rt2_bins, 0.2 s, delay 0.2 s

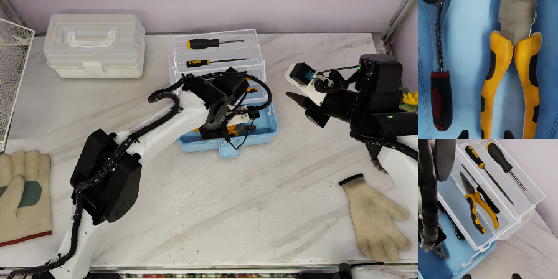R 395 -186 236, 63 57 -53, 78 -51 37, 29. L 400 -7 56, 28 -2 -96, -95 -15 -28, 21. Camera 1 4 855, 41 0 -91, 0 -100 0

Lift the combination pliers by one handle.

0 128 128 128 128 128 128 169 128 128 128 127 128 128 200
